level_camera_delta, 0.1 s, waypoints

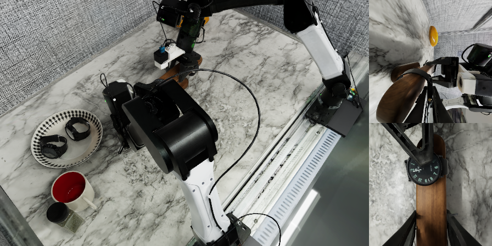R -31 616 610, -31 89 -34, -74 0 68, 51. L -84 590 535, 35 22 91, 15 -97 18, 9. Camera 693, 0 83 56, 100 0 0

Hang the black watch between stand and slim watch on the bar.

R500500500500500500490 L503498510501500501491
